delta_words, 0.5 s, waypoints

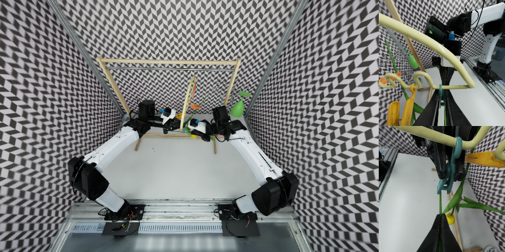R 17 520 377, -79 56 25, 13 -25 96, 4. L -38 454 380, 99 15 -5, -8 18 -98, 13. Camera 795, -1 77 63, 100 1 0

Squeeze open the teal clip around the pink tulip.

R left 8 up 20 tipaway 0 close 4 L tipnear 1 close 7
